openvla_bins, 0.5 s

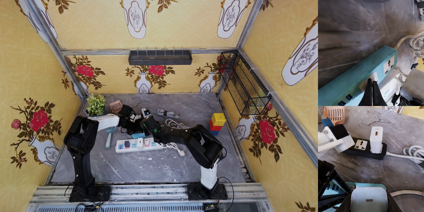R -67 125 926, -30 -12 95, 92 -31 25, 42. L -114 170 959, 65 44 62, 75 -50 -43, 0. Camera 882, -1 -65 -76

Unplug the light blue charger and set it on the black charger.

167 133 111 106 139 92 0 128 112 109 130 129 129 0
